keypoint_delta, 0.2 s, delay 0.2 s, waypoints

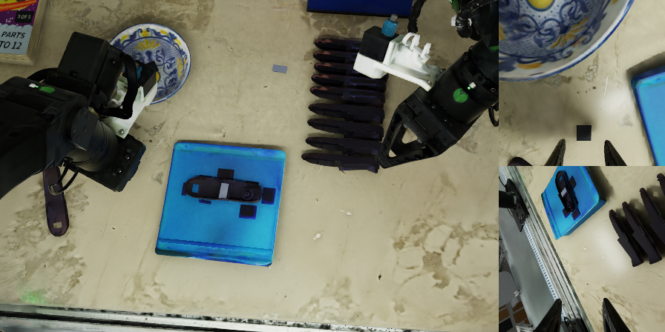R 135 722 251, -56 76 -33, 51 63 59, 39. L -205 825 274, 7 99 12, 87 0 -50, 35. Camera 860, -4 95 31, 100 4 0

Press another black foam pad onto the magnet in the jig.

R499500501504504501500498496 L500515501505499501497499505
